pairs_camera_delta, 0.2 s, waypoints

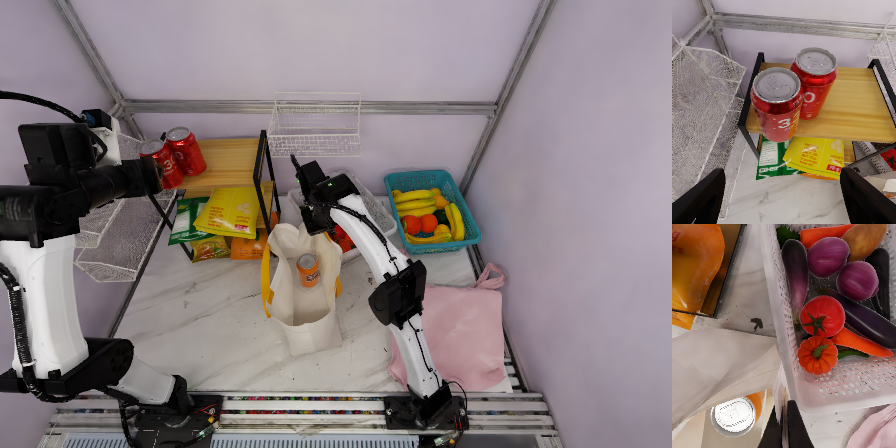R -44 6 860, -13 29 95, 93 -31 22, 3. L -396 -104 603, -11 -34 93, 99 -10 8, 79. Camera 883, 1 -63 -78

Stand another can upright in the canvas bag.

R: position x=-2 y=+0 z=-1 rotation rx=+0.1 ry=-0.5 rz=+0.3 grip=-3 | L: position x=-9 y=-14 z=+5 rotation rx=+0.4 ry=+3.0 rz=+5.4 grip=+1
